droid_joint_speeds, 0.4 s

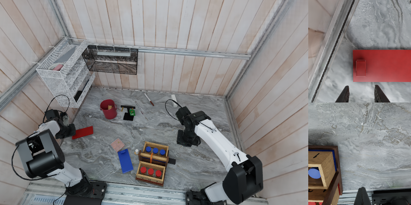R joints 28 86 74 -77 1 35, 225 -185 156, 1 1 -100, -13 -99 -1, 0. L joints 37 90 52 -31 5 12, 278 494 63, 33 15 -93, 41 -91 0, 34. Camera -106 -41 880, 64 4 -77, 9 -100 2

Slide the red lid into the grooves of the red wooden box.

[0.00, 0.00, 0.00, 0.00, 0.00, 0.00, 1.00, -0.01, 0.13, -0.01, 0.14, -0.01, -0.01, 0.63]
